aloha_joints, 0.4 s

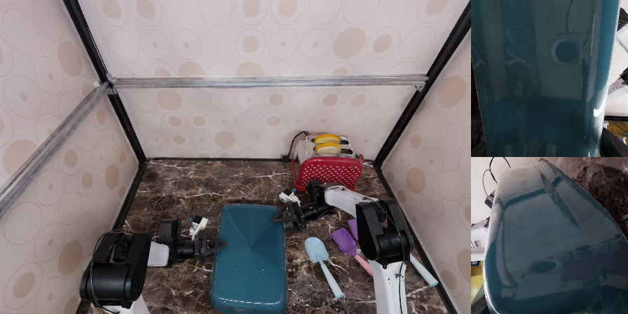R joints 17 133 94 -59 -72 -10, 367 -61 79, -24 92 -30, 9 -29 -95, 82. L joints 2 103 30 19 75 -28, 279 145 66, 16 -96 -21, -11 -23 97, 80. Camera -50 65 847, 70 4 -72, 3 -100 -2
[0.027, 1.793, 0.525, 0.327, 1.312, -0.493, 0.91, 0.303, 2.321, 1.632, -1.022, -1.254, -0.170, 0.93]

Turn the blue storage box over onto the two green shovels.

[0.028, 1.823, 0.519, 0.377, 1.294, -0.479, 0.57, 0.301, 2.350, 1.635, -1.003, -1.267, -0.186, 0.56]
